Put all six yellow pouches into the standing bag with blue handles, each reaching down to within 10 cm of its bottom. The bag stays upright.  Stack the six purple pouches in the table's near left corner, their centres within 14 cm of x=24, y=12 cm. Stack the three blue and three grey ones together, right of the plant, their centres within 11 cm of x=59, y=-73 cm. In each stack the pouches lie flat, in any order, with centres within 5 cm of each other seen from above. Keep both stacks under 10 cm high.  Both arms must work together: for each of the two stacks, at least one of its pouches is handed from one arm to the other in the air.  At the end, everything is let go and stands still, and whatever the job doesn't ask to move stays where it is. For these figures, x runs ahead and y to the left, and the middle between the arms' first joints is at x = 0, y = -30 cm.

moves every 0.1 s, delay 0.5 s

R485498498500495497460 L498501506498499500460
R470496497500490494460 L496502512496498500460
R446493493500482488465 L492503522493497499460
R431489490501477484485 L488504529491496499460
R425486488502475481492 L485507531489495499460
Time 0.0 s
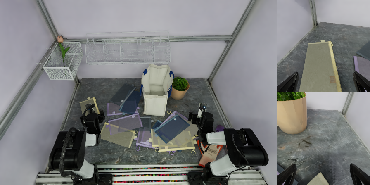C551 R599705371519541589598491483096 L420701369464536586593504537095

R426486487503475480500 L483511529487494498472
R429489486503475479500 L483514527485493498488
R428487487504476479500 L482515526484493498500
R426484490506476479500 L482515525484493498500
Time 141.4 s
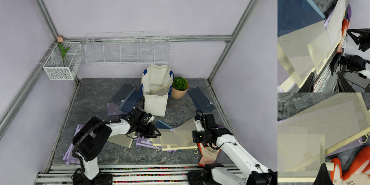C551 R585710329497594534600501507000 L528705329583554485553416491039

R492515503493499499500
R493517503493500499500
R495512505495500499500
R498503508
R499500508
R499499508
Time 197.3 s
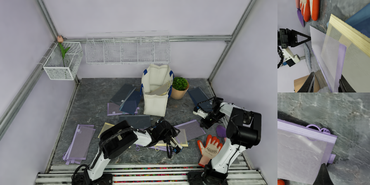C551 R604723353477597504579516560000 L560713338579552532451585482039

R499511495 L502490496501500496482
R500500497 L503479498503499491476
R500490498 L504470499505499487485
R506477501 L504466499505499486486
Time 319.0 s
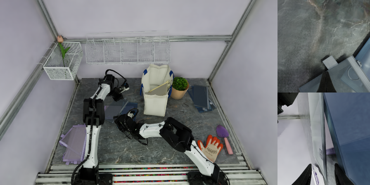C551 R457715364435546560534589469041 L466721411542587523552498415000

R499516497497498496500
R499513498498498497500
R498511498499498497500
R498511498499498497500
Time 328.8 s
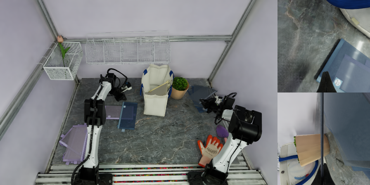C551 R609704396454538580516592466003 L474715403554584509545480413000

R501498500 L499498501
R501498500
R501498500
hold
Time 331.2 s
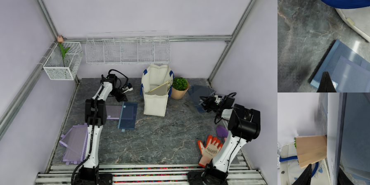C551 R610706399452536580517593468041 L476715401555583506544477413000

R512521459480499492500 L497505501
R516517458482499492500 L497505502500500500500
R516496463487499494500 L497507501
R512475468491499496500 L497509500
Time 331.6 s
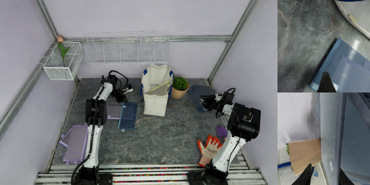C551 R612707401457550576525587457042 L476719401555584504545475414000

R479475472493497497500 L498507499
R449485473493495498500 L498506499
R425504469491494499500 L498505497
R415518466489494501500 L498505497
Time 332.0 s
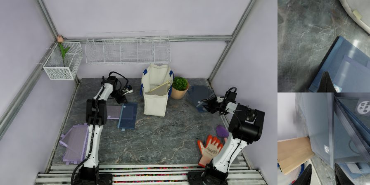C551 R616710392461564566531576444042 L476721401555584503545474415000

R422520466490497500500 L498505496
R430514470493500499500 L498505496
R433509473496501499500 L498505496
R433509473498501499500 L498504496
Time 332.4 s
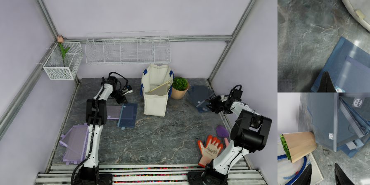C551 R611699385463567564537574443042 L476722401555583504545474414000

R434511473498501499500 L498504496498500502500
R435512473499502500500 L498504496498500502500
R435511476500503501500 L498504496498500502500
R435510478502504501500 L498504497
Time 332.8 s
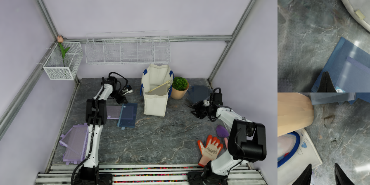C551 R582701374457572555542569441042 L476722402556583504545474414000

R434509481503505502500 L498504497
R434508484505506503500 L498504497
R435510486506507504500 L498504497
R435515487505508504500 L498504497
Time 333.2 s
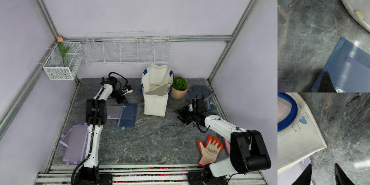C551 R557702364454572551546569445042 L476722402556583504545474414000

R436522487505509504500 L498504497
R435521488507509505500 L498504497
R439516492509510507500 L498504497
R444513495510510508500 L498504497
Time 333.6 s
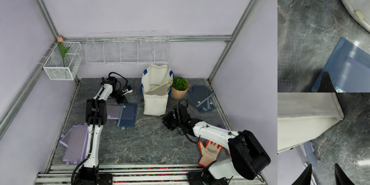C551 R531701355448568552546573451042 L476722402556583504545474414000

R459511498509510507500 L498504497
R471511500507510505500 L498504497
R486509504505509503500 L498504497
R495508505503507501500 L498504497
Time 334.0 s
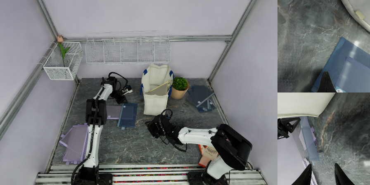C551 R508707346446564554545577454042 L476722402556583504545474414000

R501509505502505499500 L498504497
R503512503501504498500 L498504497
R503513502501503498500 L498504497
R503514501500503497500 L498504497
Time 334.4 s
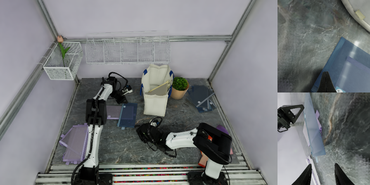C551 R493709343444556561537583458042 L476722402556583504545474414000

R502513500500502497500 L498504497
R502509499 L498504497
R501504499 L498504497
L498504497
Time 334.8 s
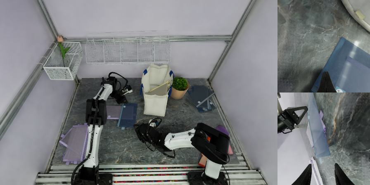C551 R492708344445554564534584458042 L476722402556583504545474414000

L498504497
L498504497
L498504497
R498507501499498500500 L498504497
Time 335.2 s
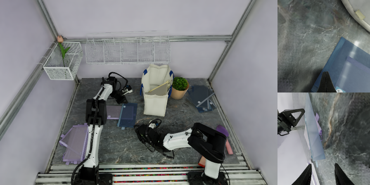C551 R493711344448555565535584458042 L476722402556583504545474414000

R496512504499496500500 L498504497
R493511507499496500500 L498504497
R491505509500496500500 L498504497
R483498518501497501500 L498504497
R477497525501497501500 L498504497
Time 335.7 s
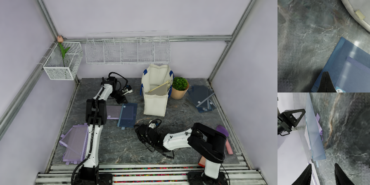C551 R493711345448554566534584458042 L476722402556583504545474414000

R475501528 L498504497
R479506525 L498504497
R489507514499497497495 L498504497
R496506506499497497495 L498504497
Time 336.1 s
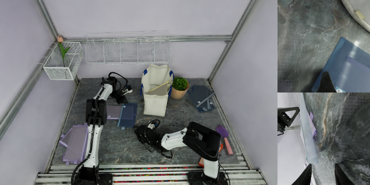C551 R491715346447556564536583457042 L476722402556583504545474414000

R500503501499498498500 L498504497
L498504497
L498504497
R500501502 L498504497
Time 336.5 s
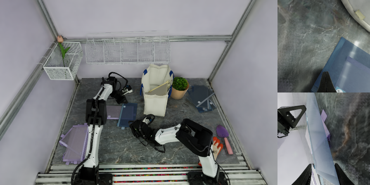C551 R483715354446553565533585459041 L476722402556583504545474414000

R499493503502498501484 L498504497
R499486503504498503484 L498504497
R497475504508499506477 L499495498
R496464505511499509485 L500486500
R497461505511500510484 L499469499498500502500
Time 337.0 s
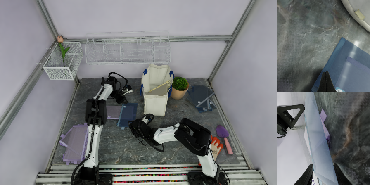C551 R483716355446554564535584459038 L476722402556583504545474414000

R502469502508500507491 L499454498497500501500
R505482499504501503495 L498442493
R507489498 L497435487
R497477497 L498453484
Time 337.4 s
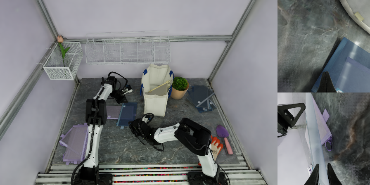C551 R482713356443551565533586462013 L475721402556583505545475414000

R487465496 L499460491
R488466497 L500462501506501497500
R491469497502501502497 L502463506509501497500
R499478497502502502497 L502463508510501497500
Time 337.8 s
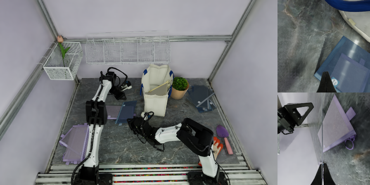C551 R480705357439541568527591470004 L474712402553585503546474415000

R503484499501502502497 L502469507508500497500
R502482500502502503497 L503478506506500497500
R501481500502502504497 L503489504503500497500
R500482500502502504497 L502499500
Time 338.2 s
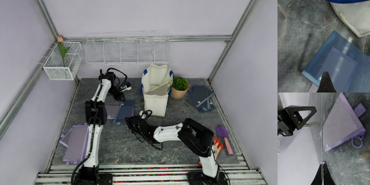C551 R477701357440542568528591470003 L473709397552585496546468417000

R500487499501501503497 L502503499
R500495499 L502504499
L501504499
R500502499 L501505500
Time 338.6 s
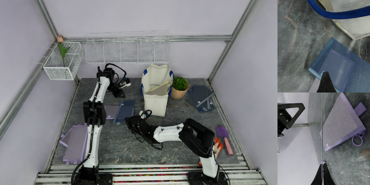C551 R477701357441542568529591469003 L473701399553585503546475415000

R500503499 L500503500
R500503499 L500503500
R500502499 L500503500
R500502499 L500503500
